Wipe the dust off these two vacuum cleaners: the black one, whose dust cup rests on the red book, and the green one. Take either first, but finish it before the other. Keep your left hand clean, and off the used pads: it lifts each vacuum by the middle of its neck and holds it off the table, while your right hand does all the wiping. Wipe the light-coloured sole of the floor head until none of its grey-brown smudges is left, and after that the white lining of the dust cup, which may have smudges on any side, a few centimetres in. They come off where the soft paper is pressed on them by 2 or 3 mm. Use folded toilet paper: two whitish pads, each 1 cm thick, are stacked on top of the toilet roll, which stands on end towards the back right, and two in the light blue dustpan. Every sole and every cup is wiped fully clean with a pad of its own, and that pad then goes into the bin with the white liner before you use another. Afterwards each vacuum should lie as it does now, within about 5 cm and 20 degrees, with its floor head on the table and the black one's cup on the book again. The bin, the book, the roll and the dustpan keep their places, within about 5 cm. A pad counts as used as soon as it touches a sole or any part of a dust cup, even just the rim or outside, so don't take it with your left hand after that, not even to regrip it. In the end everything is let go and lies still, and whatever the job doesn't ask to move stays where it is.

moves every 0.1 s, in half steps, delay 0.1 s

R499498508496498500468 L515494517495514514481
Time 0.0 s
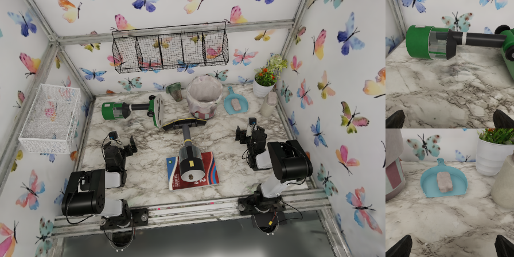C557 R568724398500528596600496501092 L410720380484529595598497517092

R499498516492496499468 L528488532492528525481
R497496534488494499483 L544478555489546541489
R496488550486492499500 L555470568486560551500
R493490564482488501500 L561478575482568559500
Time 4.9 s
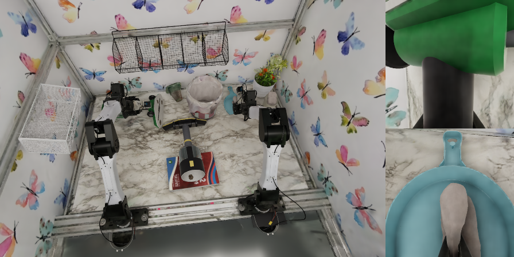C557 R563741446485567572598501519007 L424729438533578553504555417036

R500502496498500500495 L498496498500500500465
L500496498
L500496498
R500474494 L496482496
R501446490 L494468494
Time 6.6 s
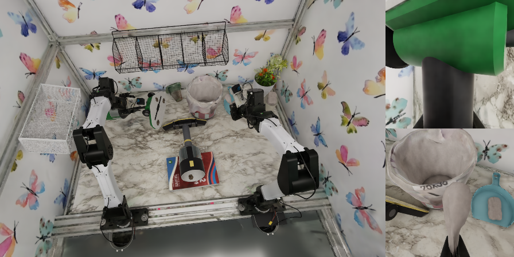C557 R541693406459556572587501549006 L430706420554572543502550413036

R373442396505440508496 L606370448524544446490
R367436408509436509496 L605372458524542446490
R369430426513438511496 L592386473522538449490
R376426441515442511496 L577394486519532455490
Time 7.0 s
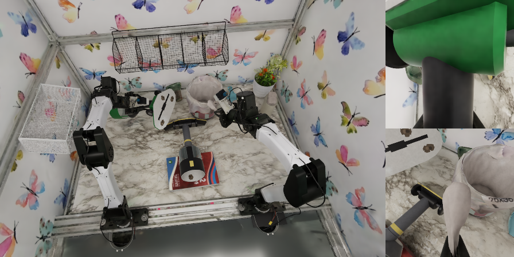C557 R521684391437552558569503573006 L442697415572560536499552415036

R419450462511460509496 L553404492519524463490
R457478479506476504496 L536422495516518469490
R487494489502488502496 L525446492512514475490
R494492496502492500496 L521454494510512479490
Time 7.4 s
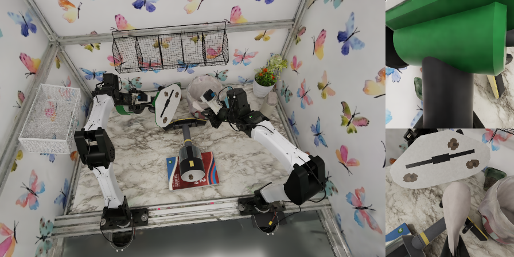C557 R508677385425546547554501584006 L448690415579552533498556417036

R494494496502492500496 L521456494510512479490
R496494496502494500496 L521456494512514479490
R498492496 L519458493511512481490
R498492498 L517462493509510483490
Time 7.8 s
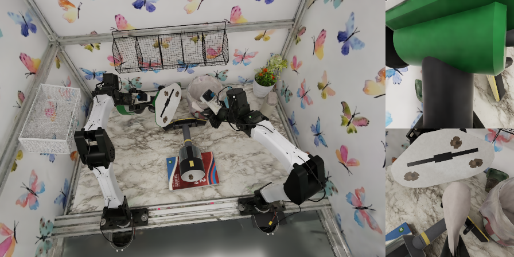C557 R507677385424546546552501585006 L449689415580550533499556417036

R500494498 L512468495507508486490
L508474495505506490490
L504480494502504494490
L502488496
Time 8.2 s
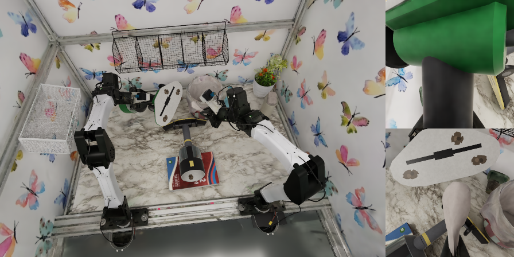C557 R507676385423545545551500586006 L451686415584544531499559419036

L500496496
hold
hold
hold
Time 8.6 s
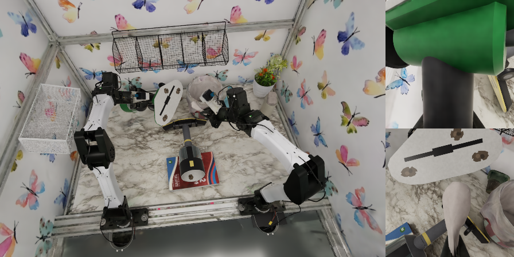C557 R507676384423546545551500586006 L451685415585542531500560420036

R475492516498500498496
R450484530498500496496
R408472555497500490496
R381472565495500486496
R381480567493502483496
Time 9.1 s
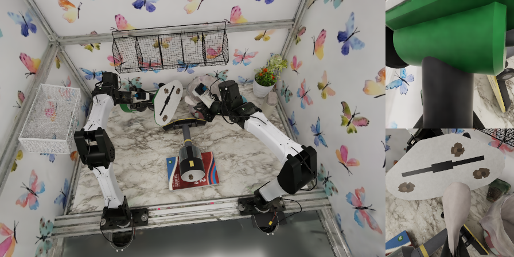C557 R497672391423547543548499588006 L451685414585543531500559419036

R395494562491506483496
R426528547489508485496
R445552536491508487496
R480564525491508489496
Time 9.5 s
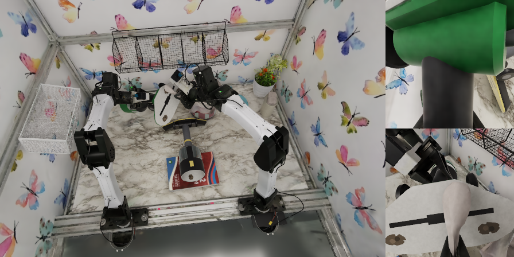C557 R479668401424550542547496588006 L451685414585543531500559419036

R498556524492508493496
R514540523496506498496
R522536522
R534542527
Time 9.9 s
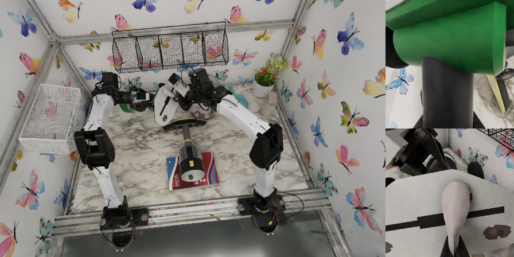C557 R478674403427554542548498588006 L451685414585543531499559419036

R538538527
R544538525
R548536524 L502496498
R545532519 L502494498
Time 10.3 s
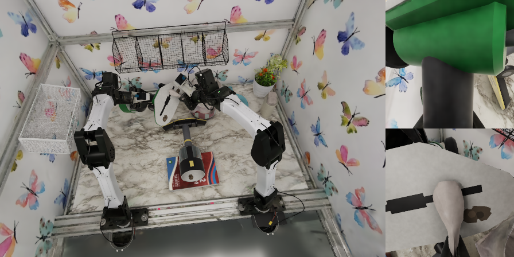C557 R485680408428555542550500587006 L450686415584544532499559419036

R537528513 L502494496
R515520491 L502494496
R500516472 L504494498
R482514443 L504494498
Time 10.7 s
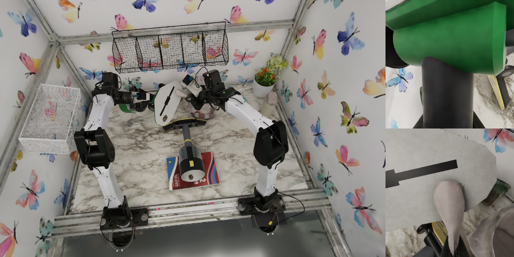C557 R491684411428555542550500586006 L450686415584544531499559419036

R470516422 L504494498
R457516405 L502494498
R455518402 L502494498
R459520409 L502494498
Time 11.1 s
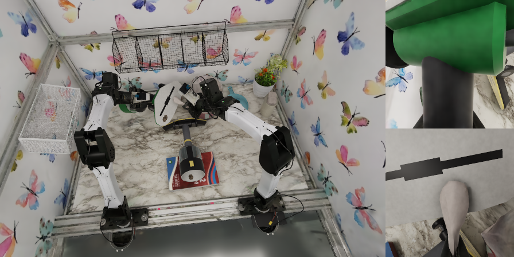C557 R487686399427554541548498588006 L450686415584544531499559419036

R462522413500506500496 L502494498
R466522421500508500496 L502494500
R469522427500508500496 L502496500
R478522442498508498496 L502496500
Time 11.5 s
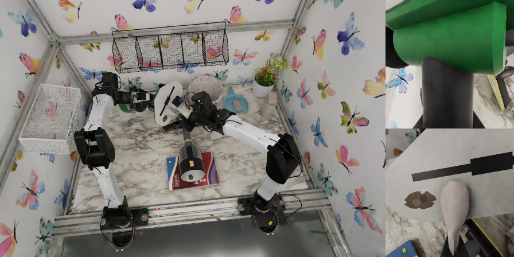C557 R480687384426554541547497588006 L451685414584544531499559419036

R485524455498508498496
R489526461498506498496
R491526461498506498496
R509504457496506498496
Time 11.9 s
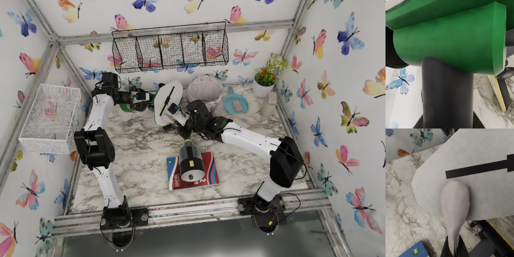C557 R476688377426553542548497588006 L451685414585543531499560420036

R530484454496504498496
R572466479498504500496
R606456508502504504496 L498504502
R631458542503504508496 L496508504
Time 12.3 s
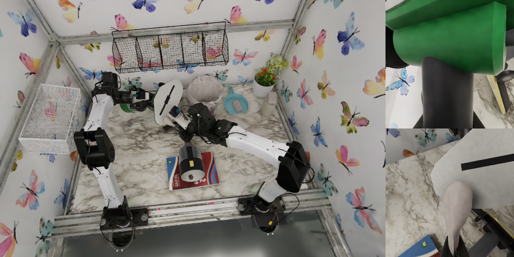C557 R481683372426552542548498587006 L451684414586541531500559419036

R638468561505500508496 L496510504
R611484548504494506496 L496510504
R582494530502486506496 L496510504
R540504503500484504496 L496510504
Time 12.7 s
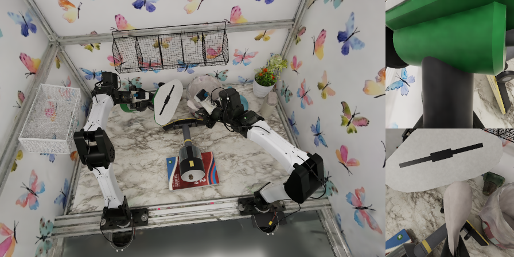C557 R504675386427546551556497583006 L451683414586541531500559419036

R509504485500484502496 L496510504
R494506477500486500496 L496510504
R494506479498490500496 L496508504
R495506484498494500496 L498508504
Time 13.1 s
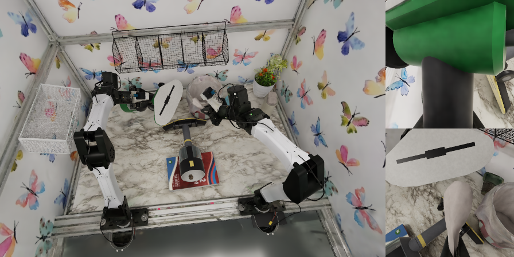C557 R508675386424545547552498586006 L451684414586542531500559420036

R497506488 L498508504
R497504490 L498506504
R499504492 L500504502
R498506494 L500504502
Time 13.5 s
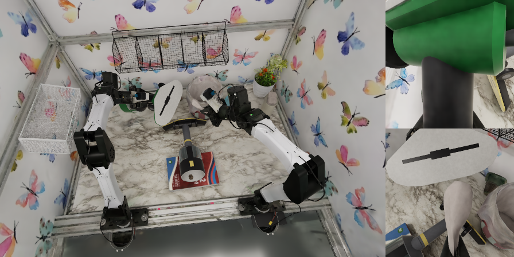C557 R507675385423545546550498586006 L451684414585543531499560420036

R500504498
hold
hold
hold
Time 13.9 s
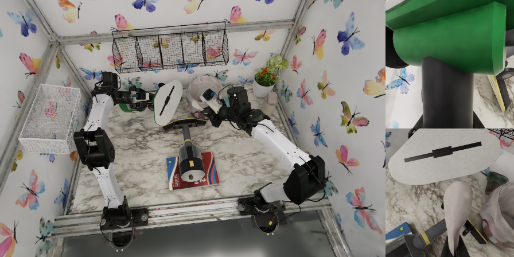C557 R507675385423545545550499587006 L451684414585543531499560420036

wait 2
R505508535496514496496
R513516567491526491496
R523528618483544485496 L497498490484482495490
R533534653475560482496 L494492479469464492490
R545540672473570480496 L488486467455448489490
R555544675472576478496 L487460465453438486490
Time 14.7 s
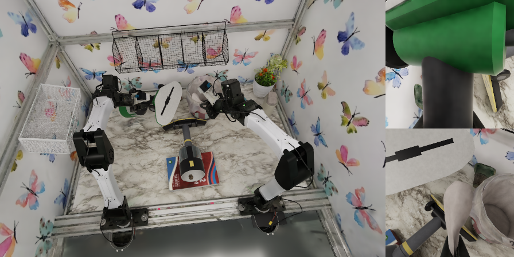C557 R508679400434554553563501577006 L450688412583545533508549413036

R559546673472576476496 L488444471457434485490
R561550669470576476496 L490448475457430483490
R551580626472560478496 L490464479453428480490
R542612583471544482496 L487478483451426480490
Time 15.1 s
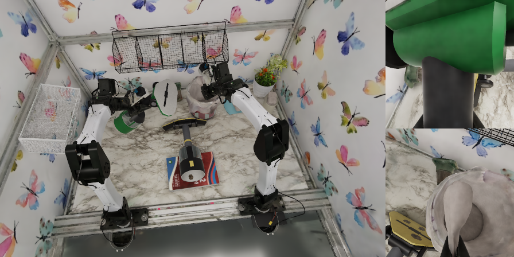C557 R511683425456565562583502556006 L448683406575550544533529410036

R531628542473528484496 L485484489451424478490
R517614535481518489496 L483482491455422479490
R514568531490512493540 L481480491460420477490
R514532525498510496540 L481478491462418477490
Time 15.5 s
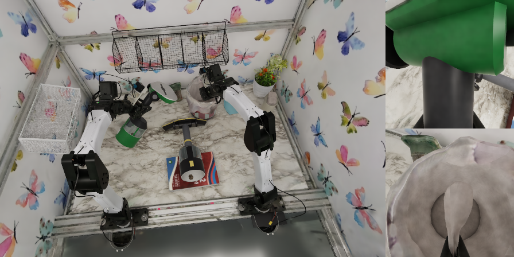C557 R514701434471577557590502544012 L447683401562558552566497425036

R514510523502510498540 L479480492464418477490
R514504521502510498517 L478482494464416477490
R517478515506510500509 L476488496466414475490
R519454507508508501500 L476488498468412476490
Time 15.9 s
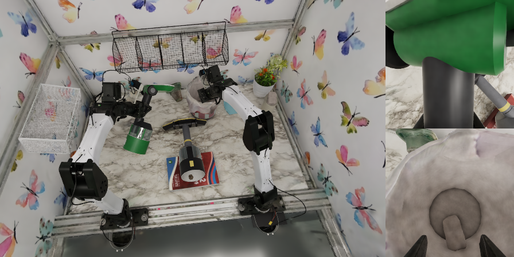C557 R514703434472578556590501543059 L447682398549566557586474456036

R533418492512508503500 L476482502474412476490
R546382477516508505500 L474478504478410476490
R592388471516510505500 L473472510482408477490
R631408470516512505500 L473464516488406477490
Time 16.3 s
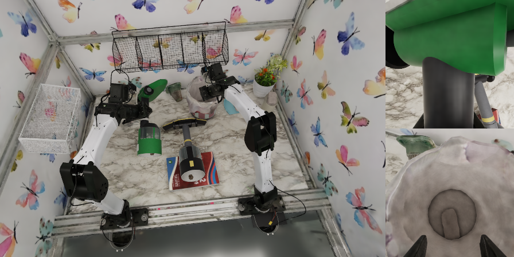C557 R517696433473576559591501541059 L447686395535575556591459499036

R656474478510512501500 L474462522492404477490
R653526491506512500500 L474470528494404477490
R624572507506508500500 L474486532492402479490
R601590520510506501500 L475498534492402479490
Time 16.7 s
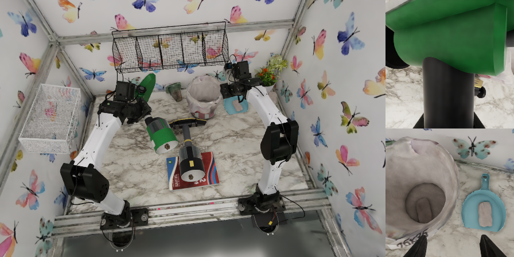C557 R543692429479574564595501530059 L447684394521579558578450539036

R576596532516504503500 L475506536491400481490
R563592543522506504500 L473506536493398483490
R548594554524506504500 L473502538499400486490
R542610561522508502500 L471502538503402490490
